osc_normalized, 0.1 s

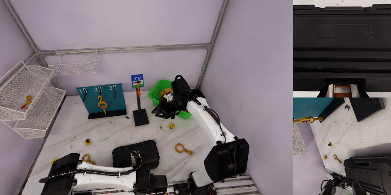R 309 -140 253, 23 68 -70, -26 -65 -72, 24. L 103 -31 85, 61 8 -79, 13 -99 0, 32. Camera -126 -65 822, 69 -5 -72, -8 -100 -1

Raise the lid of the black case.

[0.000, 0.000, 0.000, 0.000, 0.000, 0.000, 0.49, 0.032, 0.005, 0.050, -0.012, 0.102, -0.004, 0.20]
